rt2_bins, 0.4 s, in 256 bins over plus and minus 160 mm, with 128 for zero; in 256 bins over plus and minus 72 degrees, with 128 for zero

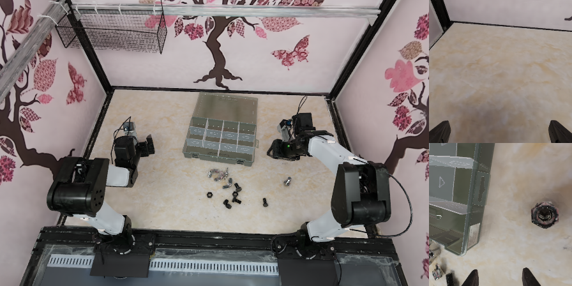R 328 -224 95, 31 37 -88, 8 -93 -36, 37. L 387 321 93, 91 10 -39, 12 -99 1, 88. Camera -161 0 897, 55 1 -83, 3 -100 0

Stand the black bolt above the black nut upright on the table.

0 94 199 115 122 136 156 145 128 128 128 128 128 128 0
